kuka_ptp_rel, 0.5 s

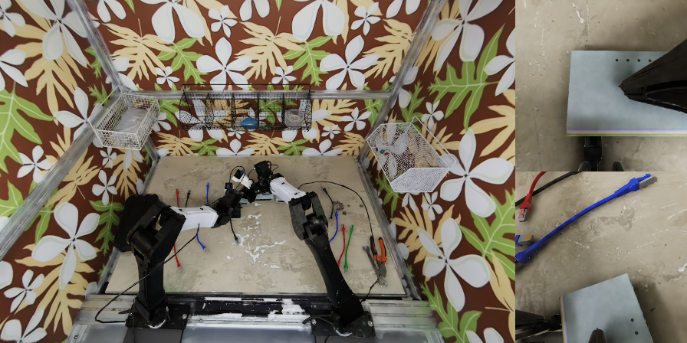R joints 26 151 123 -28 -46 -28, 479 79 38, 1 82 -57, 94 -21 -28, 0. L joints -33 114 62 0 -22 -28, 423 103 29, 66 0 -75, 2 -100 2, 13. Camera -97 -48 886, 65 4 -76, 4 -100 -2

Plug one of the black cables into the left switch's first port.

R: PTP_REL {A1 0.06, A2 -0.26, A3 -0.38, A4 0.78, A5 -0.42, A6 0.02}
L: PTP_REL {A1 1.33, A2 -7.24, A3 -0.04, A4 -7.16, A5 0.28, A6 0.10}
L: GRIP(12.3)
